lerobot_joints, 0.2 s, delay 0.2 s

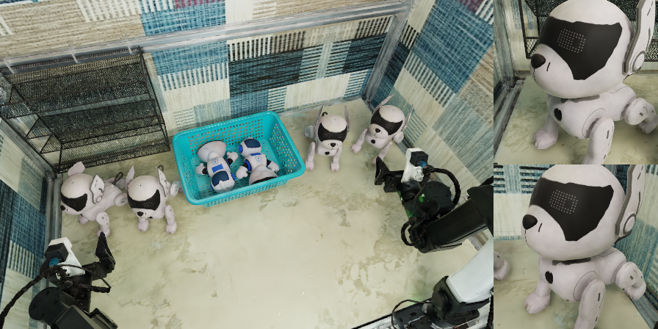R joints -10 99 14 83 6 -3, 378 -387 118, 96 -27 -5, -27 -96 5, 91. L joints 37 107 33 68 41 3, 406 469 118, 99 -7 -10, -7 -100 2, 91. Camera 35 182 823, 54 -19 -82, -32 -95 1
{"right_j1.pos": -9.5, "right_j2.pos": 99.3, "right_j3.pos": 14.4, "right_j4.pos": 83.4, "right_j5.pos": 5.6, "right_j6.pos": -2.6, "right_grip.pos": 99, "left_j1.pos": 36.8, "left_j2.pos": 107.4, "left_j3.pos": 33.4, "left_j4.pos": 67.7, "left_j5.pos": 41.2, "left_j6.pos": 2.7, "left_grip.pos": 99}

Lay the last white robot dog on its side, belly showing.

{"right_j1.pos": -9.5, "right_j2.pos": 99.1, "right_j3.pos": 14.4, "right_j4.pos": 81.1, "right_j5.pos": 5.5, "right_j6.pos": -2.3, "right_grip.pos": 100, "left_j1.pos": 36.8, "left_j2.pos": 107.4, "left_j3.pos": 33.4, "left_j4.pos": 67.7, "left_j5.pos": 41.2, "left_j6.pos": 2.7, "left_grip.pos": 100}
